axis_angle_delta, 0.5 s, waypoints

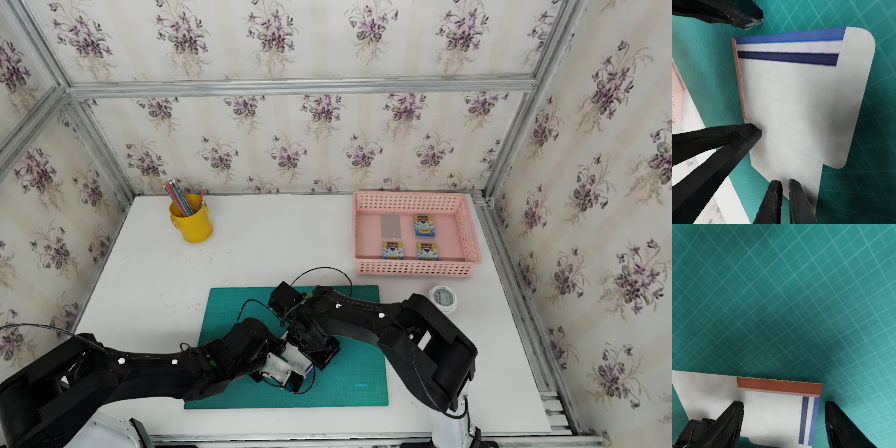R 222 -22 20, 6 7 -100, -64 -76 -9, 55. L 239 52 18, 52 -45 -73, -56 46 -69, 4. Camera -115 -77 881, 64 0 -76, -1 -100 0

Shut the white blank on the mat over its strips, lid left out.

right position: 1.3 1.5 1.9; rotation: 0.93 -0.34 0.09 0.7; gripper: 5.6
left position: -0.1 0.2 -0.3; rotation: 0.77 0.64 0.07 1.1; gripper: 0.3
